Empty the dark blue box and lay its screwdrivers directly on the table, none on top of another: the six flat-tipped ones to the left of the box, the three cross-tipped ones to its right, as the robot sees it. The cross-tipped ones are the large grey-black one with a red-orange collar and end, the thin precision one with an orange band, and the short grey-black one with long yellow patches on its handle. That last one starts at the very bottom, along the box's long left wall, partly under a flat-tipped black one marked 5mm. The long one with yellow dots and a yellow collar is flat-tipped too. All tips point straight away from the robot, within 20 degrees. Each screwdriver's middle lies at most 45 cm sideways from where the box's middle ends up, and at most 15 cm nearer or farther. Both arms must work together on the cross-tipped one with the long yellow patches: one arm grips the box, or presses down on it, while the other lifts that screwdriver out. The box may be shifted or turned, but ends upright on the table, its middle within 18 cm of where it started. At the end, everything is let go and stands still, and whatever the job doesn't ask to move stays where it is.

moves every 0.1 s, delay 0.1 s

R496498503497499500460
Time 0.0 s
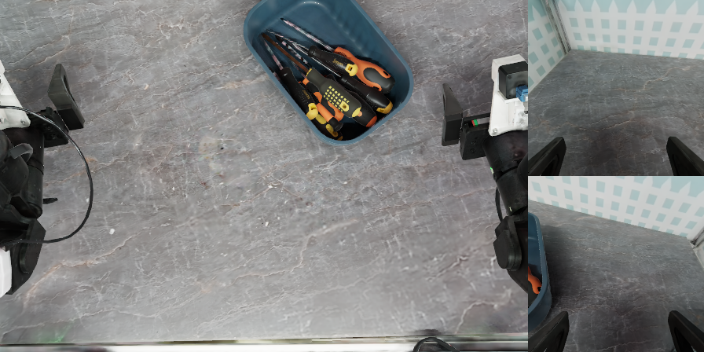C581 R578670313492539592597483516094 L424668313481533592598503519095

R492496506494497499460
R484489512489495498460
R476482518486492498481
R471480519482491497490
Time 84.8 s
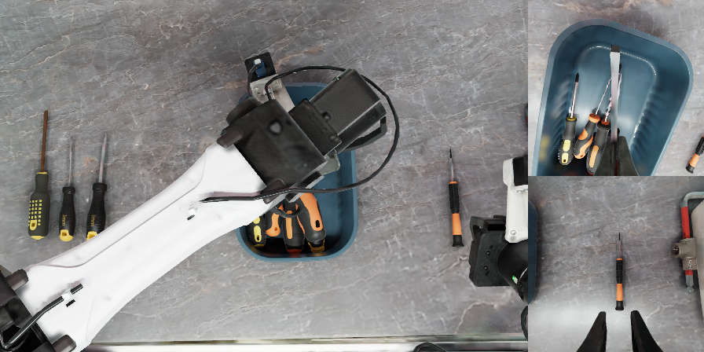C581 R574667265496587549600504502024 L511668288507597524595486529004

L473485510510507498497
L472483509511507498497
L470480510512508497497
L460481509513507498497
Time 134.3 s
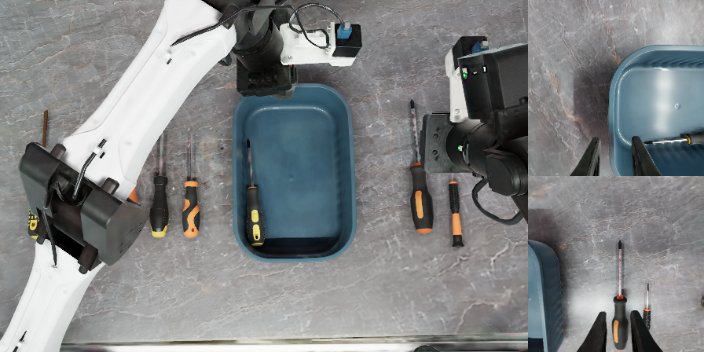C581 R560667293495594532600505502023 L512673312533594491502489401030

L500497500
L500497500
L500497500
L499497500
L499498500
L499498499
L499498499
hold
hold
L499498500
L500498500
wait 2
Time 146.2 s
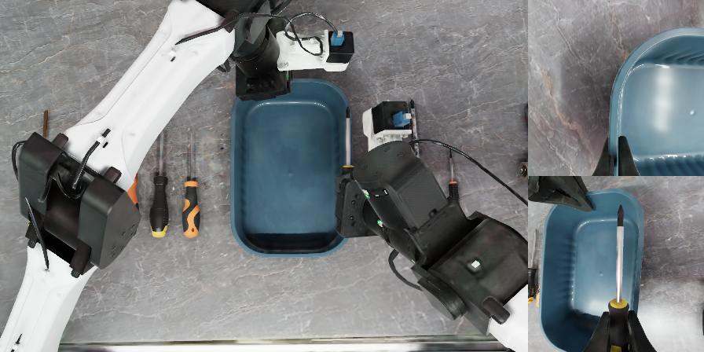C581 R533667278472585544596527508017 L511681313534594491502489401006

R545504500505503489490
R539516499500502488490
R530520498497501488490
R520527498493501488490
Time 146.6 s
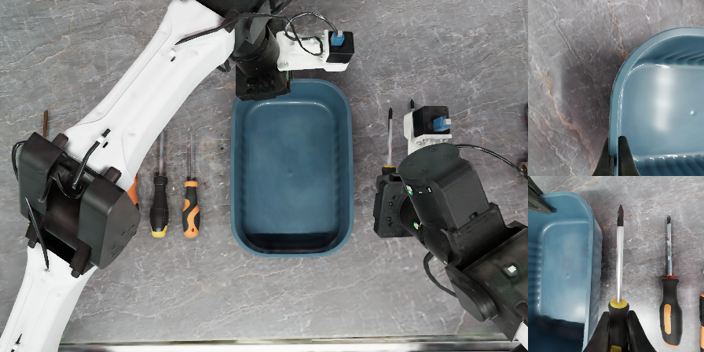C581 R545671278482587546598518504017 L511681313534594491502489401006

R512527498491500489490
R508525499491500490490
R506510502497500494490
R504502505500501496490
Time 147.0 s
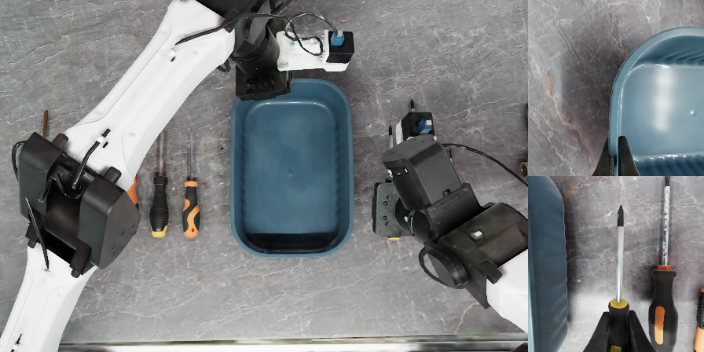C581 R549684276492594532600507504017 L511681313534594491502489401006

R502499508501501497490
R502501508500501496490
R502501508500501496490
R502497508501501497490
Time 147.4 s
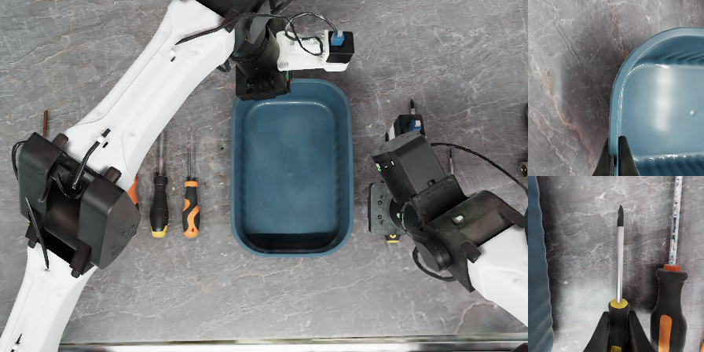C581 R549689275496596526600503504017 L511681313534594491502489401006

R502492508503501498490
R502492508503501498490
R502493508503501498490
R502496508502501497490
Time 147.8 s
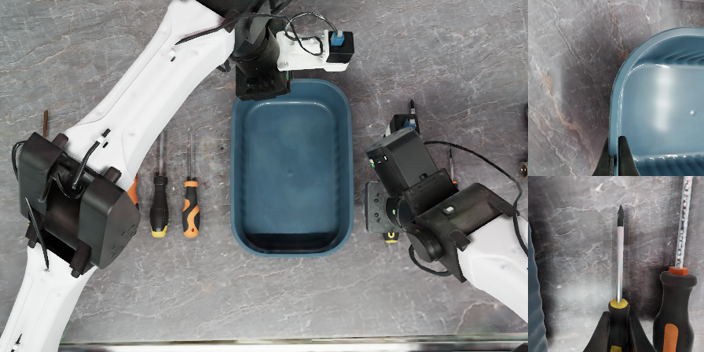C581 R549691275498597523600502504017 L511681313534594491502489401006

R503496507502501497490
R503494507503501498490
R503494506503501498490
R503493506503501498490
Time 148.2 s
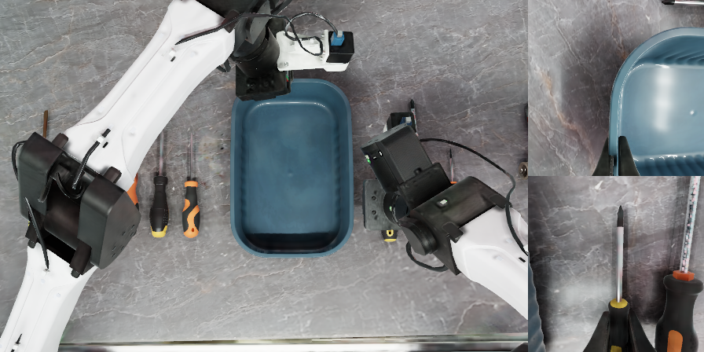C581 R549692276499598521600501504017 L511681313534594491502489401006

R503493506504501499490
R503493506504501499490
R503493506504501499490
R503493506504501499490
R503493505504501499490
R503494505504501499490
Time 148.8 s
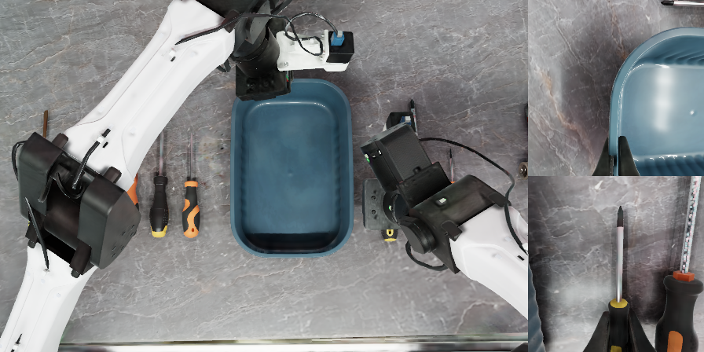C581 R549692276499598522600500503017 L511681313534594491502489401006

R502494503
R500496500
R499498498
R499500496
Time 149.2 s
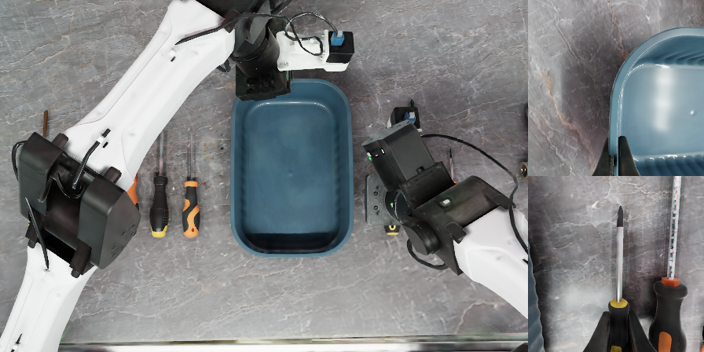C581 R550690278501597526600499502017 L511681313534594491502489401006

R500501496
R500501496
R500501496
R500501496
R500502496
